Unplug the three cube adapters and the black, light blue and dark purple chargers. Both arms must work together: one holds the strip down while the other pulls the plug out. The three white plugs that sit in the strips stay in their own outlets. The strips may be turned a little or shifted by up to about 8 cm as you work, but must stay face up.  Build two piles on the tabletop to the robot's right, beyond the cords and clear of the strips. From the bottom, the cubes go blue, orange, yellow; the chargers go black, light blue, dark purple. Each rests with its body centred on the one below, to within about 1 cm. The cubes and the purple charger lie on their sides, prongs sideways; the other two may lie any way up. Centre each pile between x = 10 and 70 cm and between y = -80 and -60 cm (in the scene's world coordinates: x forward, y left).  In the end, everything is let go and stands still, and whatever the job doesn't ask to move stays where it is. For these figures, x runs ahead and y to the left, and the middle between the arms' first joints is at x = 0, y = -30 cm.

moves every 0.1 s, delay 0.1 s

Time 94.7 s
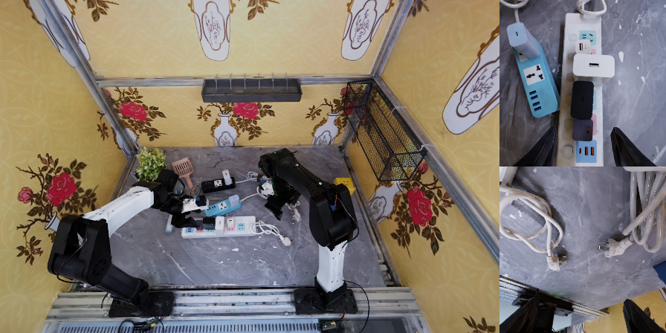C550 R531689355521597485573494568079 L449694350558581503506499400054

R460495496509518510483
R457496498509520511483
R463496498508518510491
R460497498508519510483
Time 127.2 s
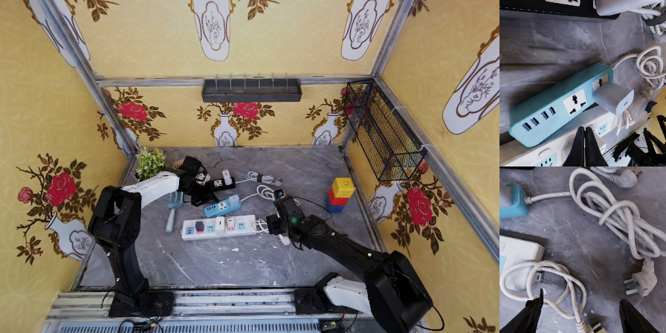C550 R523698353482580557596501529073 L463701373556582509581443515000

R468489521510500504500
R467487522511501505500
R465487522511500505500
R457487524511499505500
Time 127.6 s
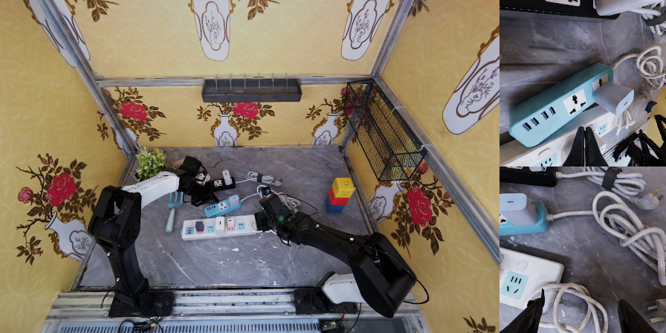C550 R512698358478576561594501533072 L463701373556582509581443515000

R466489520509499504500
R466488520510500505493
R467488519510500504493
R465489518509499504500
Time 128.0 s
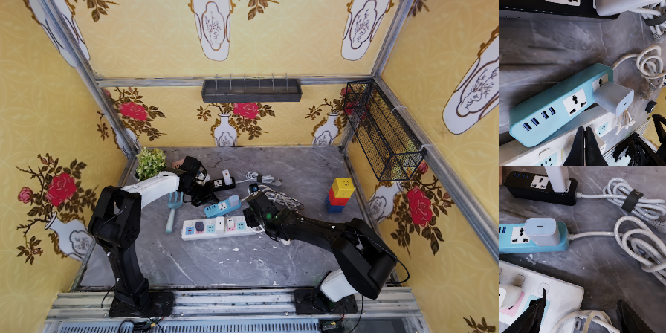C550 R501697363474572564593500537067 L463701373556582509581443515000

R469490517508499504500
R479490513507500504500
R483491511506500503500
R484492509506500503500
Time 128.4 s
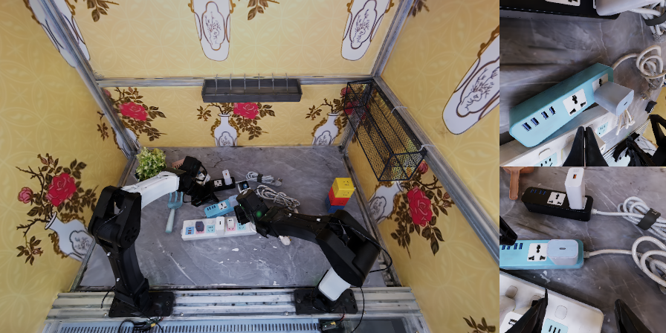C550 R493696366471569567592500540065 L463701373557582509581443515000

R484493509506500502500
R485494508505500502500
R487494508505500502500
R487493507505500502500
